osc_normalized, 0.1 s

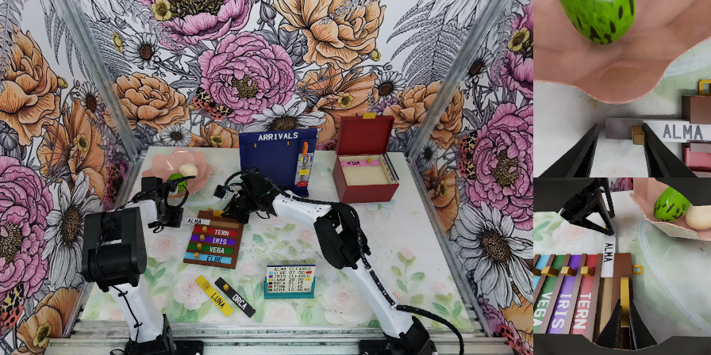R 423 180 34, 10 77 -63, 99 -13 0, 10. L 412 362 23, 46 -2 -89, -13 -99 -4, 53. Camera -140 58 887, 65 -2 -76, -1 -100 2

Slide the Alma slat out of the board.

[0.003, 0.004, 0.013, 0.026, -0.025, 0.004, 1.00, -0.003, 0.005, 0.000, 0.005, 0.007, 0.001, 0.75]
